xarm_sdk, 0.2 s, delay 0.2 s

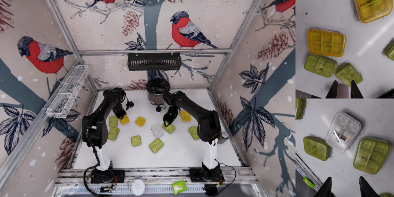R 299 -86 112, -26 21 -94, 75 -57 -34, 42. L 354 251 123, -2 0 -100, -81 -59 1, 19. Camera -118 50 887, 65 0 -76, -1 -100 -1
right.set_servo_cartesian([298.9, -86.0, 112.3, -160.3, -0.3, 52.5])
right.set_gripper_position(394)
left.set_servo_cartesian([353.7, 251.0, 122.9, 179.4, 0.7, -54.1])
left.set_gripper_position(175)

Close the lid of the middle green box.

right.set_servo_cartesian([298.9, -86.6, 113.0, -160.4, -0.4, 52.0])
right.set_gripper_position(397)
left.set_gripper_position(174)
